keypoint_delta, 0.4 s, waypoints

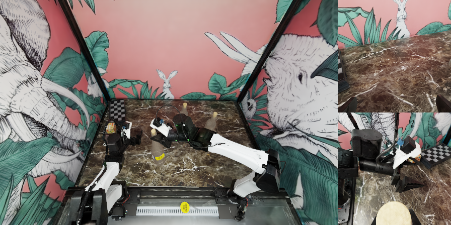R -66 587 340, -88 42 20, 24 3 97, 27. L -205 719 457, 29 24 92, 95 -1 -30, 94. Camera 881, 1 77 64, 100 -2 0

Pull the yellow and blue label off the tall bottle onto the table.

R577445528522486596520484540 L540492462564463417610462499
